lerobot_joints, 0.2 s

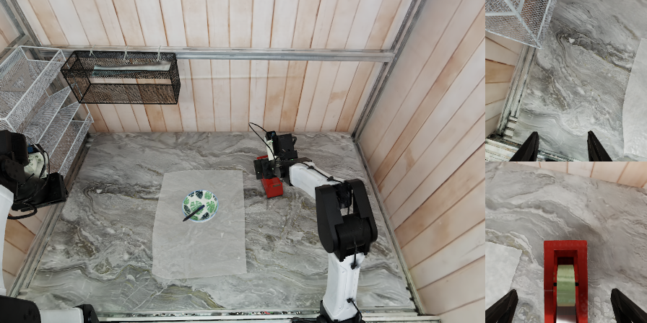R joints 13 114 78 -11 0 -1, 511 -183 92, 65 16 -74, 24 -97 0, 93. L joints 18 77 85 -74 0 1, 281 396 257, 39 13 -91, 30 -95 0, 47. Camera -115 -61 877, 63 -2 -77, -2 -100 2
{"right_j1.pos": 13.4, "right_j2.pos": 114.2, "right_j3.pos": 78.3, "right_j4.pos": -11.3, "right_j5.pos": 0.2, "right_j6.pos": -0.8, "right_grip.pos": 100, "left_j1.pos": 17.8, "left_j2.pos": 77.1, "left_j3.pos": 85.1, "left_j4.pos": -73.6, "left_j5.pos": 0.0, "left_j6.pos": 0.5, "left_grip.pos": 51}

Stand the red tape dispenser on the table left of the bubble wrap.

{"right_j1.pos": 13.2, "right_j2.pos": 118.3, "right_j3.pos": 77.3, "right_j4.pos": -5.7, "right_j5.pos": 0.1, "right_j6.pos": -1.0, "right_grip.pos": 95, "left_j1.pos": 17.7, "left_j2.pos": 77.1, "left_j3.pos": 85.0, "left_j4.pos": -73.8, "left_j5.pos": 0.0, "left_j6.pos": 0.3, "left_grip.pos": 52}
